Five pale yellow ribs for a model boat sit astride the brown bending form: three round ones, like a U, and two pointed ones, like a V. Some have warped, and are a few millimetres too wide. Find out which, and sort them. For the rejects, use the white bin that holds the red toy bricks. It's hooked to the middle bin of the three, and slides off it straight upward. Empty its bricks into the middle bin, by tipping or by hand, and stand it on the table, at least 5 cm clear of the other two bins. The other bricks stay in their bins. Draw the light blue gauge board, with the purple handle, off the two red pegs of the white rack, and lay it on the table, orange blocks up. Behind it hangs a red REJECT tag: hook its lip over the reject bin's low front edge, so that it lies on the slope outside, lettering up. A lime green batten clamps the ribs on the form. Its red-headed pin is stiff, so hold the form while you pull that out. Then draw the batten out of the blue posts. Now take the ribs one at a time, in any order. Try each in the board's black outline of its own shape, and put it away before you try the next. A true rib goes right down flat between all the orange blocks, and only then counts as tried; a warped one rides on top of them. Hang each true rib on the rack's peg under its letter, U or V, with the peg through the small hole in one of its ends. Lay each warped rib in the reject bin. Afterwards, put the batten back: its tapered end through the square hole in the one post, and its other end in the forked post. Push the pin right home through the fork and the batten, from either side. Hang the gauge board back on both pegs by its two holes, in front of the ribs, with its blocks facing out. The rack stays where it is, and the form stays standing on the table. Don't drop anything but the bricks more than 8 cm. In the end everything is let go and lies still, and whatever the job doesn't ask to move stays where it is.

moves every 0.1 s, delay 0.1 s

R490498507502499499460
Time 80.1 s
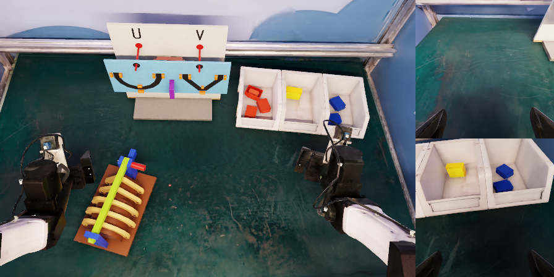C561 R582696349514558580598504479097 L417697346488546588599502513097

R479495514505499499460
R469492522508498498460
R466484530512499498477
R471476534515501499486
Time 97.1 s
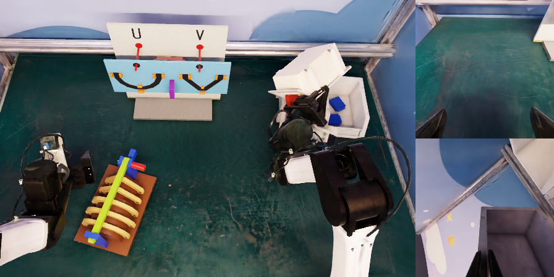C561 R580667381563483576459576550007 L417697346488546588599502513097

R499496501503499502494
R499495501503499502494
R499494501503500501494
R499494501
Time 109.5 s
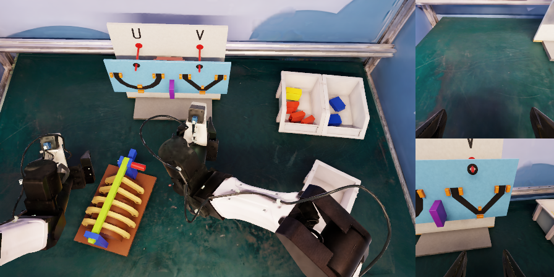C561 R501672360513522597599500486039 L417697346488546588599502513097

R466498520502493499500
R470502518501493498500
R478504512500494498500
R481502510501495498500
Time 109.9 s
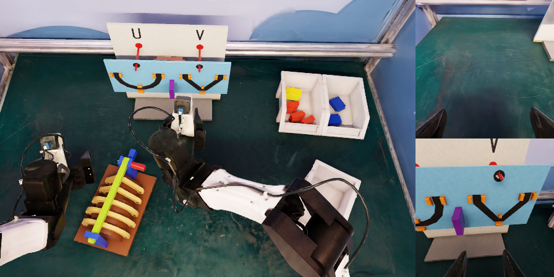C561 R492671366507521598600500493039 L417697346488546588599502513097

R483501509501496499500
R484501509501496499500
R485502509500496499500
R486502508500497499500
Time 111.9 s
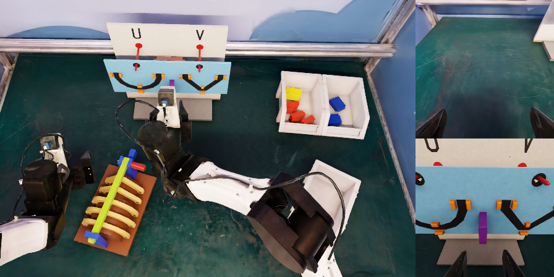C561 R484672371501520598600499499039 L417697346488546588599502513097

hold
R500502510
R499503518
R499503517
R503504518
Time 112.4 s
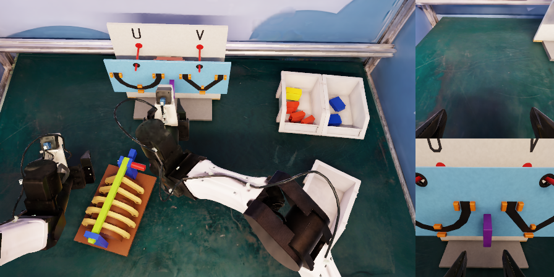C561 R482672373500520598600500500039 L417697346488546588599502513097

R505503518
R503502518
R503503513
R503504510
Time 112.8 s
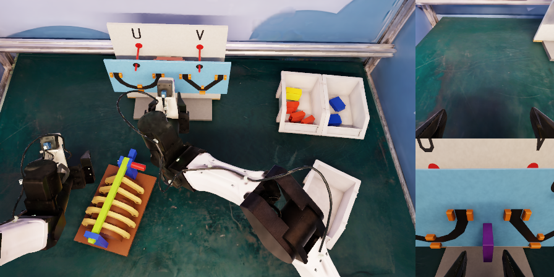C561 R482673378500519598600501499039 L417697346488546588599502513097

R503504509
R503504511500500498500
R504504512
R505505512
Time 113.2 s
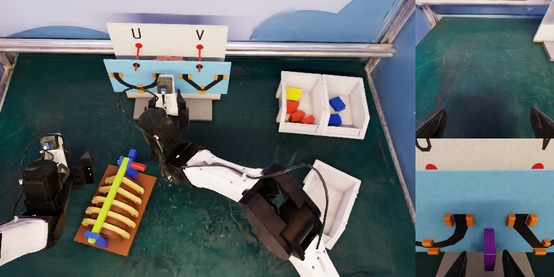C561 R482673380500519598600501500039 L417697346488546588599502513097

R504503510
R503501507
R503500505
R503500503
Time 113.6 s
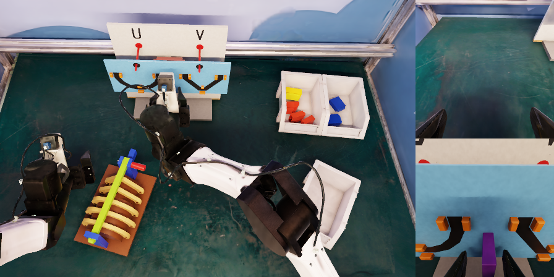C561 R482674383500519598600500500039 L417697346488546588599502513097

R504501503
R504501503
R504501503
R504501503
R502501502
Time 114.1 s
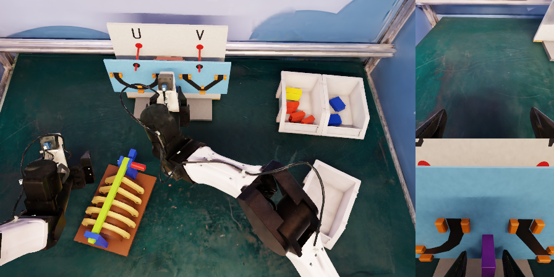C561 R483674383500519598600500500039 L417697346488546588599502513097

hold
hold
R500502499
R500503499
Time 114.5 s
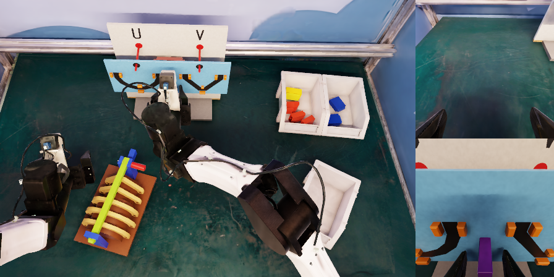C561 R483674384501518598600500499039 L417697346488546588599502513097

R500502499
R500502499
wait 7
R500501499500500500461
R500501499499500500461
R500502499499500500482
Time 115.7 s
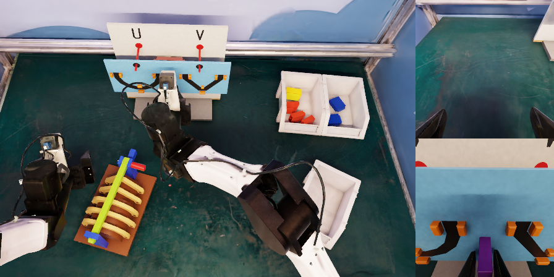C561 R483674384501519598600500499015 L417697346488546588599502513097

R499502499499499500489
R499501499499499500489
R499501499500499500489
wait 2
R499501492
R497501486
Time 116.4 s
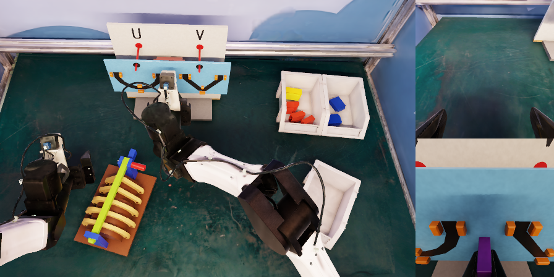C561 R483674384501518598600500499012 L417697346488546588599502513097

R498501481
R499501477
R499501475
R499501474
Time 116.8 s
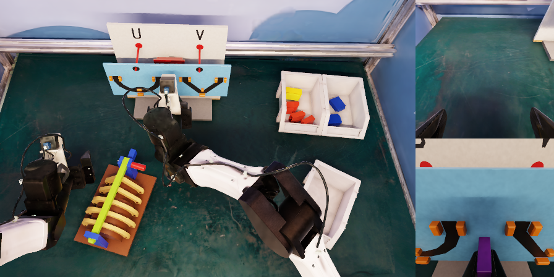C561 R483674381499518598600500501012 L417697346488546588599502513097

R499501470
R499501466498501500490
R507491464493501502490
R517465467492504506490
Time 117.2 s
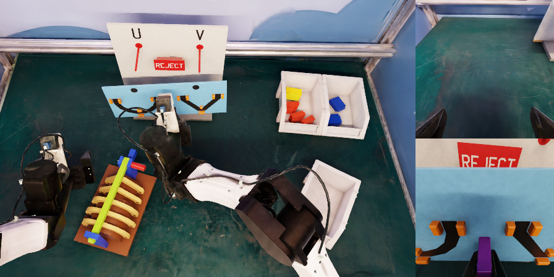C561 R483685371498526596600491504012 L417697346488546588599502513097

R528443473489506510490
R534437477487507512490
R536450476482506510490
R537466475478505507490
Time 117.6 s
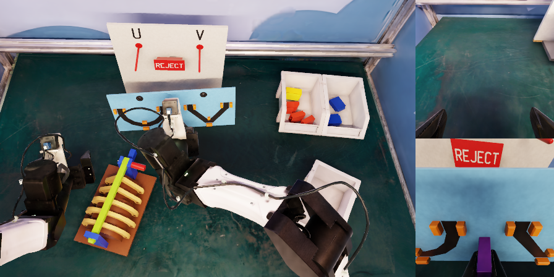C561 R489677361499541591600493504012 L417697346488546588599502513097

R536474475476504505490
R535473472476503505490
R534468471476503505490
R534464471477503506490
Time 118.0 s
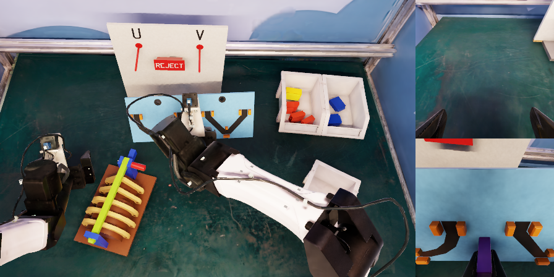C561 R499675353502565576600494503012 L417697346488546588599502513097

R532470473477503505490
R531479474477503505490
R528493477476503504490
R525503480476502503490
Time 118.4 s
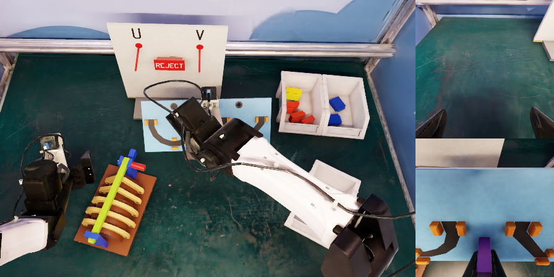C561 R508672346502583556600496502012 L417697346488546588599502513097

R520513485476502503490
R516523489476501503490
R513533492475500502490
R513536492475499501490
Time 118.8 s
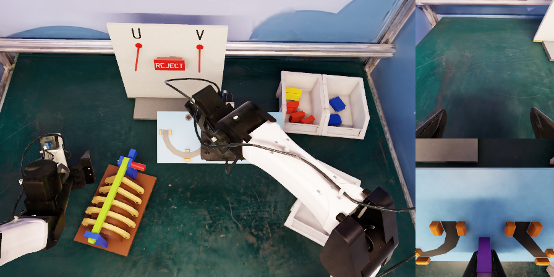C561 R516679341502595532600498500012 L417697346488546588599502513097

R512533493475499502490
R511530494476498502490
R511528493476498502490
R511526492477498502490
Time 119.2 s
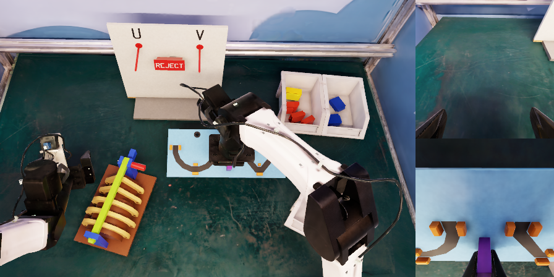C561 R521695340502600502600498499012 L417697346488546588599502513097

R509517492482498502490
R507513492486498502490
R505508493489498501490
R504508494491499501490
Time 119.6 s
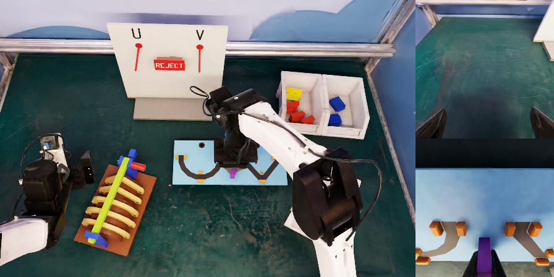C561 R523702339501599488600499500012 L417697346488546588599502513097

R504505496493499500490
R504504496495500500490
R504502497496500500490
R503503497497500500490
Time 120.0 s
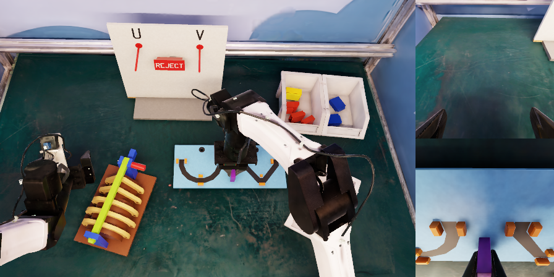C561 R523706338501599483600499501012 L417697346488546588599502513097

R504506497497500500490
R504508497497500500490
R505510496496500499490
R504507497497500499490
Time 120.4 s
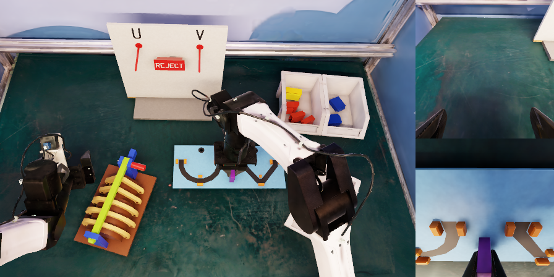C561 R523707339500599483600500501012 L417697346488546588599502513097

R504504497497500499490
R504504497497500499490
R504504497497500499490
R504504497497500499490
R504504497497500499490
R504504497497500499490
R504504497497500499490
R504504497
R504504497
R504504497
R504504497498500499540
R504504497498500499540
R503503497498500499540
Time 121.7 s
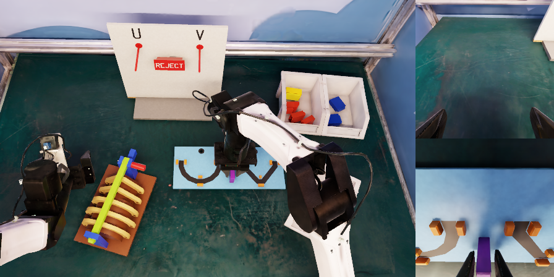C561 R524709338500598481600500501050 L417697346488546588599502513097

R501498497499500499540
R498496498500499500540
R497496498500499500523
R497496498501499500506
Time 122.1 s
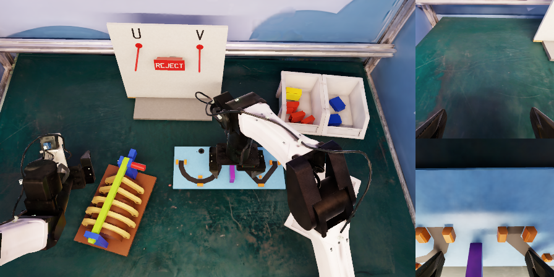C561 R525710338501598480600499500093 L417697346488546588599502513097

R498496499
R498496499
R498497499
R498497499
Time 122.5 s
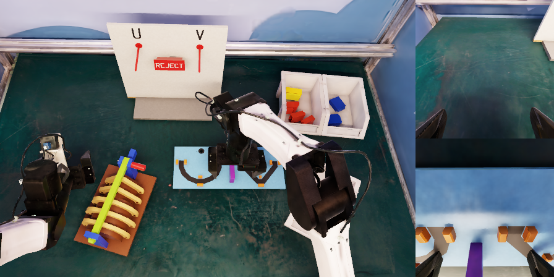C561 R525710338501598480600499501096 L417697346488546588599502513097

R499497500
R500497500
R502482501
R502467501
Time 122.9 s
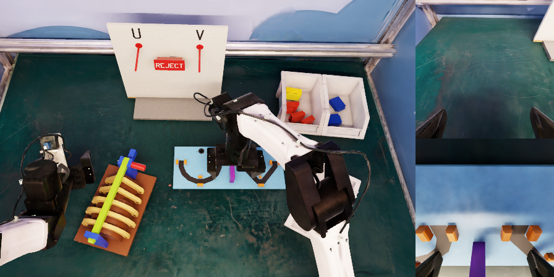C561 R525709338501598480600499501096 L417697346488546588599502513097

R495456507509501500500
R487451514518500501500
R482455517525500501500
R479461522529501501500
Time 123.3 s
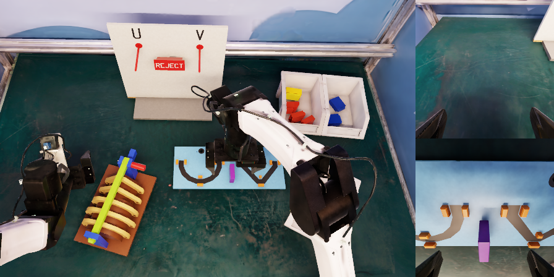C561 R522700338501599486600499502096 L417697346488546588599502513097

R480469527531502500500
R482474532532503500500
R482474535533504501500
R481471537535504502500
